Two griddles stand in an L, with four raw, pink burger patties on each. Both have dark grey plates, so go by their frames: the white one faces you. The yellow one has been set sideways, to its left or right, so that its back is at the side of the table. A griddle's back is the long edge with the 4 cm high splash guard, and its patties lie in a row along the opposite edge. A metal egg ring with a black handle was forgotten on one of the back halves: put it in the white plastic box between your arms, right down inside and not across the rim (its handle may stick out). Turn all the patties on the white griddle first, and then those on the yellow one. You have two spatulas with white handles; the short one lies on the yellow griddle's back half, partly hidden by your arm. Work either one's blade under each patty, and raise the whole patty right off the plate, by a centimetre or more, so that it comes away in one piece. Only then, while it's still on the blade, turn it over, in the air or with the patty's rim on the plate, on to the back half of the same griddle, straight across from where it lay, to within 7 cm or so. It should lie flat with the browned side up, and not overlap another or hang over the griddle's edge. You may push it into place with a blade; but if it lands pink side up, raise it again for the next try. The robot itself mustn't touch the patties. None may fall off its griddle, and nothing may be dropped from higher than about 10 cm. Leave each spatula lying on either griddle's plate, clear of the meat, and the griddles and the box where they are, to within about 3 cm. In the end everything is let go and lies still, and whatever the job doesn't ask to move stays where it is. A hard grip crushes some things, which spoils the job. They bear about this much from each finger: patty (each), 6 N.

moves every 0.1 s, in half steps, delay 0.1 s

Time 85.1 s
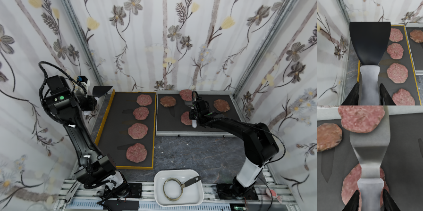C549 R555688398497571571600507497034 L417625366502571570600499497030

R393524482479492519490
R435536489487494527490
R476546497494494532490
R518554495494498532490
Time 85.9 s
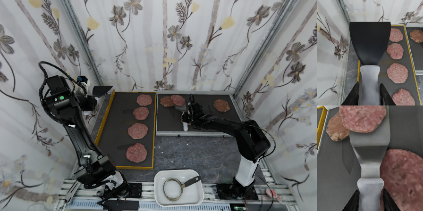C549 R546697397473571565594535501034 L417625366502571570600499497030

R526424493512484604490
R547402485512482620490
R555380481515478627490
R569378472513476625490
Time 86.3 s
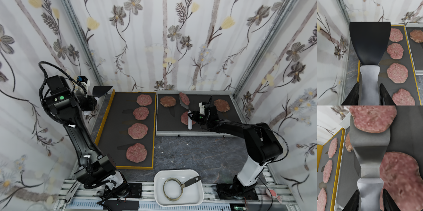C549 R558690398445548568565576499034 L417625366502571570600499497030

R582384458509474622490
R582420456497478596490
R574458460486482573490
R554486463478482541490
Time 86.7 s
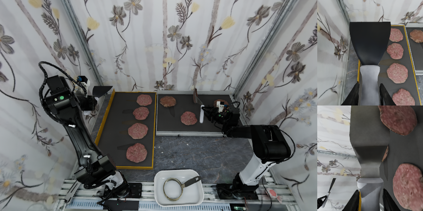C549 R576674399430509571519598506034 L417625366502571570600499497030

R544498462473484519490
R536504468476488507490
R535496474482492505490
R517496477484494499490
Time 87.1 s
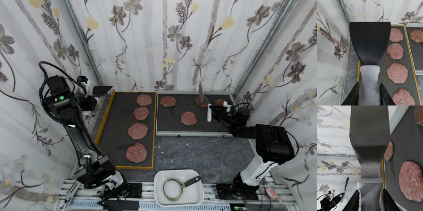C549 R584671397428508569512599501034 L417625366502571570600499497030

R499506474480494493490
R474516459477494481490
R459522446476492471490
R443526437476492461490
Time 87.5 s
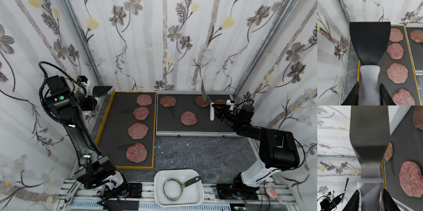C549 R584667395429513569517599498034 L417625366502571570600499497030

R438528433476492457490
R438532427473494449490
R440536423473496445490
R439538415473496437490
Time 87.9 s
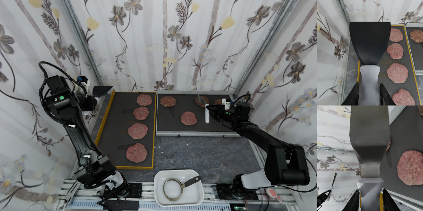C549 R572663387431529566537593498034 L417625366502571570600499497030

R443540407474496431490
R454544396476496421490
R464548386477496415490
R487560377479496411490
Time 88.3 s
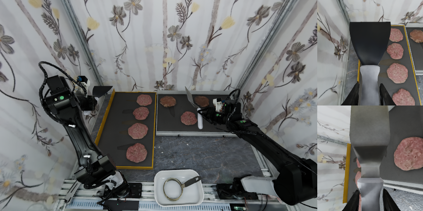C549 R556659373442553562567574499034 L417625366502571570600499497030

R507570369481496409490
R539588364481500409490
R561598361483502407490
R576606358485502409490
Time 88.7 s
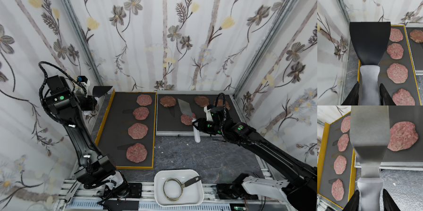C549 R550664353461572557589545504034 L417625366502571570600499497030

R588620355485502411490
R585624369484502421490
R580612392484504431490
R566586424489504447490
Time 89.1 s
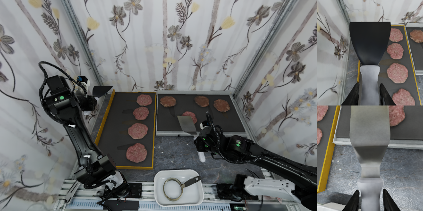C549 R552676332480582553598517512034 L417625366502571570600499497030

R553568445492502456490
R552556469492504464490
R555550481492506466490
R559546487494508468490
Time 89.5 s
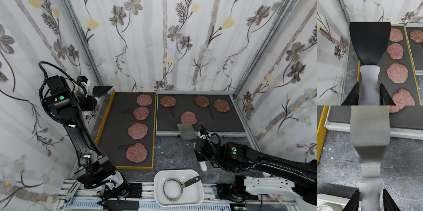C549 R551678327483584552598511514034 L417625366502571570600499497030

R557544487494506468490
R557544487492506470490
R557544487492506470490
R551538487493504472490
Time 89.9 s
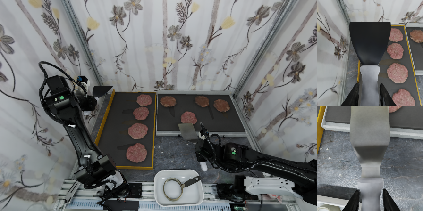C549 R554681327487584552599507513034 L417625366502571570600499497030

R540526490495502478490
R526512495495502486490
R516506497498502492490
R508502498
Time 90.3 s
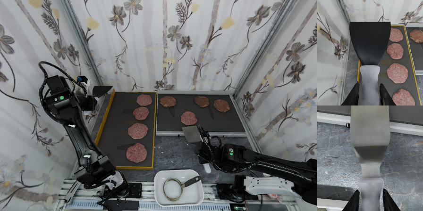C549 R558684326495586550599499512034 L417625366502571570600499497030

hold
hold
hold
hold
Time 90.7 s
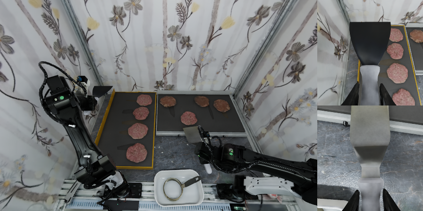C549 R559684325496586550599498511034 L417625366502571570600499497030

hold
R494506500
R492512500498498502490
R490516503
R488520507
R486522509
R487526511500498506490
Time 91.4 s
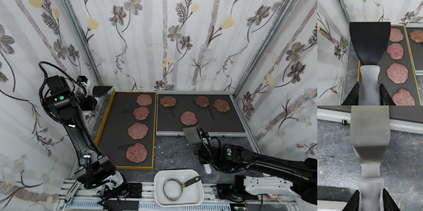C549 R559687326497587550599497511034 L417625366502571570600499497030

R489526511500496504490
R489526513498494504490
R487520517496492502490
R485516519494492502490
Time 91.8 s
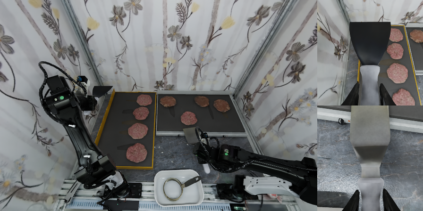C549 R559690328498586550599497510034 L417625366502571570600499497030

R483512521492490504490
R481510521490490505490
R481510523488490505490
R477510525486490505490
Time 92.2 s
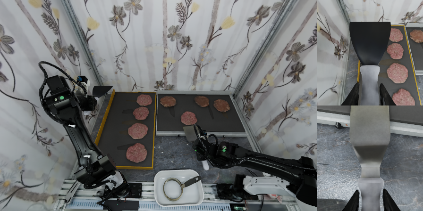C549 R559692333499587549599496510034 L417625366502571570600499497030

R475510527486490505490
R476510529486490505490
R474508535490488505490
R474504543492488506490
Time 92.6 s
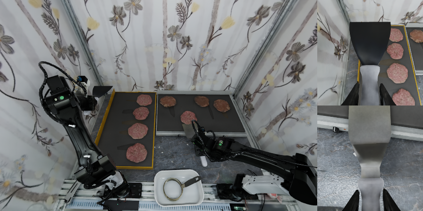C549 R559693338500589546599495509034 L417625366502571570600499497030

R471498560494486506490
R468492574496486508490
R467490594498486508490
R466488606501486510490
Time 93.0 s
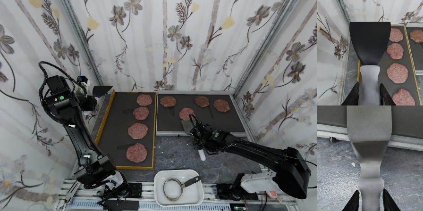C549 R558694348501590543599494510034 L417625366502571570600499497030

R470488614503488510490
R472486618503488510490
R476484619503488510490
R478484621505488512490
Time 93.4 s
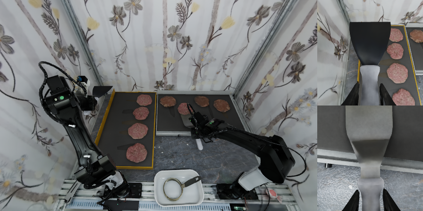C549 R558694365503591541599493509034 L417625366502571570600499497030

R478484619505488512490
R478484617505488510490
R476482619505488510490
R476482617503488510490
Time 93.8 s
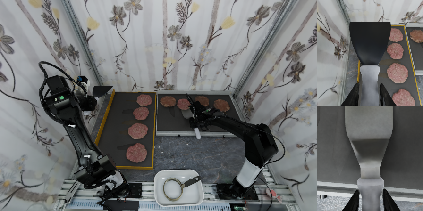C549 R559695384503591541599493509034 L417625366502571570600499497030

R476482609503490510490
R473482602503490510490
R470484584503490512490
R468484574505490512490
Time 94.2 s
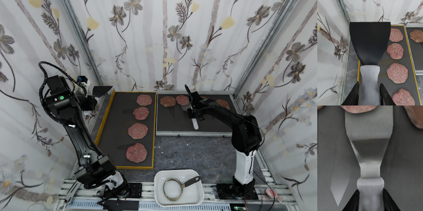C549 R559695400503591541599493508034 L417625366502571570600499497030

R467482564507490514490
R467480562513492513490
R465466560529492518490
R459452566547494521490
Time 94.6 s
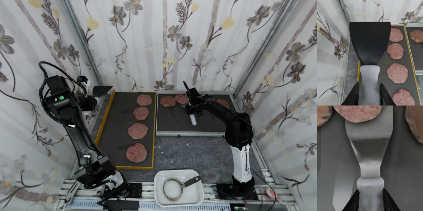C549 R557695406503591540599493509034 L417625366502571570600499497030

R463452558574494526490
R466442546596496527490
R472432536610496528490
R470428532614496528490
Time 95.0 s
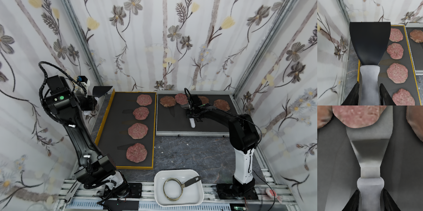C549 R558700406498577563600497507035 L417625366502571570600499497030

R471464520591494521490
R474496505571492514490
R478514493538490508490
R479536483510488499490
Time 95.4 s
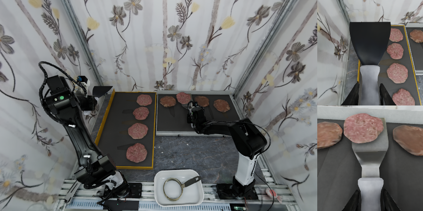C549 R559701406496553585600499505035 L417625366502571570600499497030

R481528481496488496490
R485518475488488495490
R483492475488488495490
R483464479490488497490
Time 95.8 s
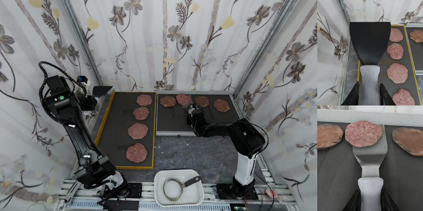C549 R559702405497551586600498505034 L417625366502571570600499497030

R481446485496488500490
R478432497504488504490
R474438505508488506490
R472442509510488507490
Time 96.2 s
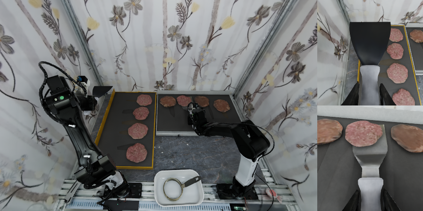C549 R559700402498556583600496505034 L417625366502571570600499497030

R473446511512488507490
R471446512512488507490
R471446512514488507490
R473446511512488507490
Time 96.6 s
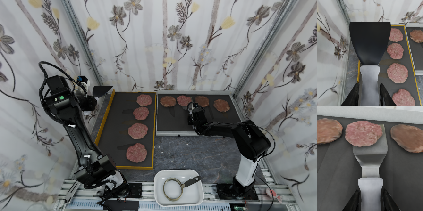C549 R559699402498557582600495506034 L417625366502571570600499497030

R473448511515488509490
R475452513515492509490
R481456515515496509490
R489464517512500507490
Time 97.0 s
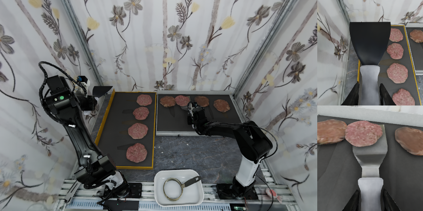C549 R556697402493556583599496511034 L417625366502571570600499497030

R495472514510502507490
R501482512508502506490
R502490508506502504490
R502496504
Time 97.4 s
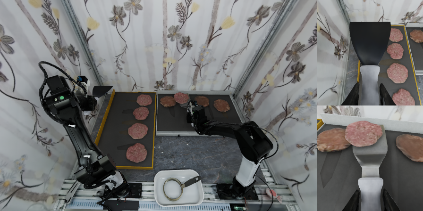C549 R555693403491552585599498511034 L417625366502571570600499497030

hold
R504504498
R504506498
R504506498
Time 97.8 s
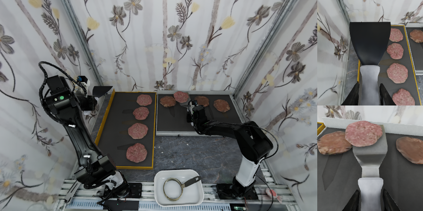C549 R555692404491551586599499511034 L417625366502571570600499497030

R504506498
R504506498
R502506496
R502506496
R504506498
R491510476494498500490
R477512453492494500490
R460512422488488503490
R440512397486482503490
R434512387484480503490
R436514387484482503490
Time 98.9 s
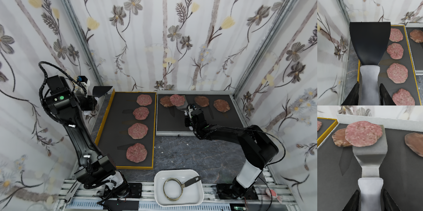C549 R546691390481552583598502521034 L417625366502571570600499497030

R440518391484482503490
R442524391482484501490
R438524391480480505490
R434522391480478509490
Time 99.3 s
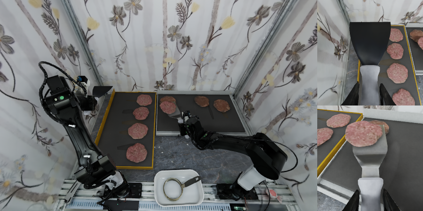C549 R532689373468554578594508534034 L417625366502571570600499497030

R464532430477482517490
R490540466473486521490
R520548495469492522490
R532542508467496522490
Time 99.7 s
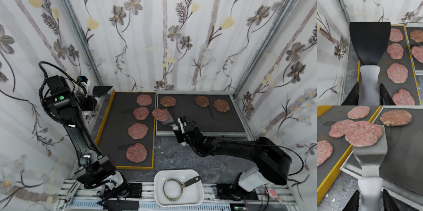C549 R529692366457557569590520540034 L417625366502571570600499497030

R522528499463492526490
R509516485460486530490
R517486483441482551490
R531464484422480570490
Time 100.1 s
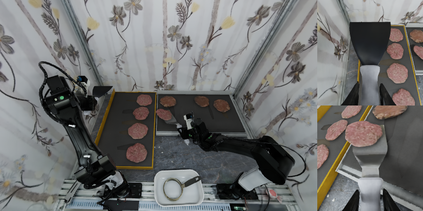C549 R535691370448559562585539535034 L417625366502571570600499497030

R548436499408480585490
R556416507403478595490
R574402526405480599490
R584400542405480601490
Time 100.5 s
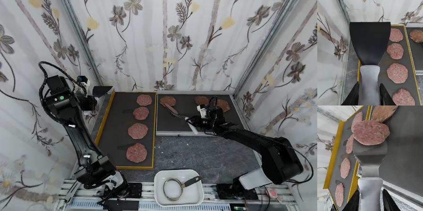C549 R550675380425547546558580513034 L417625366502571570600499497030

R582430540416482583490
R572454530425482564490
R549468509444482541490
R532472502457482524490
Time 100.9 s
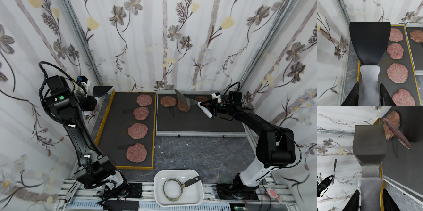C549 R566662394414532540532594495034 L417625366502571570600499497030

R522484495469484516490
R518496495475484513490
R503514478484480507490
R488524463494474502490
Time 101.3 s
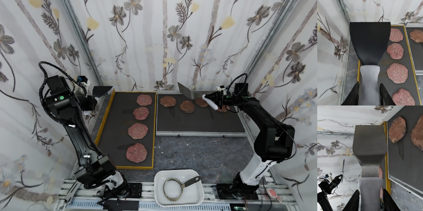C549 R572652399413530538531595496034 L417625366502571570600499497030

R460540432512462493490
R443550411527452487490
R426556396535446482490
R422556384537444480490
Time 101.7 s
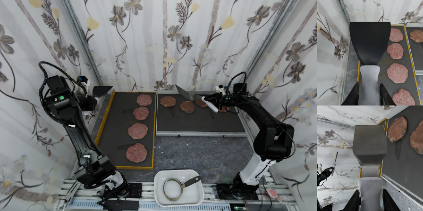C549 R567656393411534530540590518034 L417625366502571570600499497030

R428552386539446478490
R436550391541448476490
R444556393539450474490
R448560395537450474490
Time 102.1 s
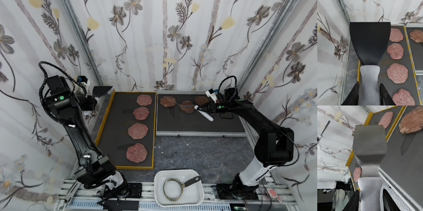C549 R557660382411540521545575549034 L417625366502571570600499497030

R456564392535452474490
R462566392535452472490
R468566392535452472490
R472566393534452470490
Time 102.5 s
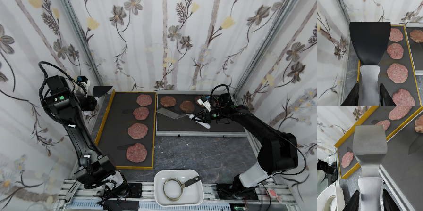C549 R548666368415550514540546579034 L417625366502571570600499497030

R480568393534452470490
R484570393534454468490
R486568391534454468490
R484564389532456468490
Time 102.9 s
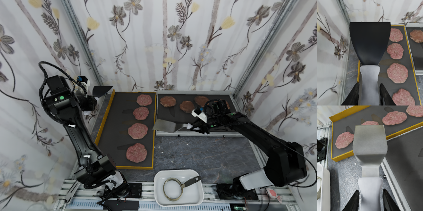C549 R544673354421560512527516595034 L417625366502571570600499497030

R486556397525460475490
R489552406515466477490
R496546422503474484490
R498544430493480486490
